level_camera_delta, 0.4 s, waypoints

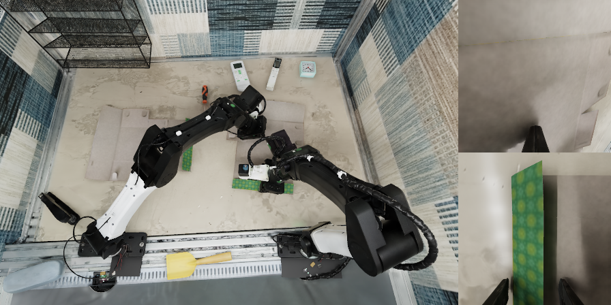R 116 788 203, -33 94 -4, 10 8 99, 45. L 126 791 383, 59 81 -1, 80 -58 -11, 0. Camera 807, 1 93 37, 100 -1 0

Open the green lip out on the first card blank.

R500486473496501498501 L485524490494499510500
